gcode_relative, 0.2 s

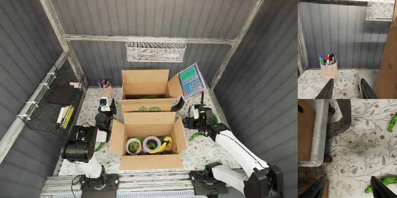R 297 -231 152, 62 18 -76, 0 -97 -23, 76. L 433 282 212, 99 -3 11, -4 -100 3, 45. Camera -120 69 897, 63 -5 -77, -4 -100 3

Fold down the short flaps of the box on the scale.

T1 G91 G1 X-12.4 Y-5.4 Z17.6 A0.5 B-1.2 C-0.1 S33.8
T2 G91 G1 X-0.5 Y-0.6 Z10.7 A-0.6 B3.0 C-2.2 S0.0
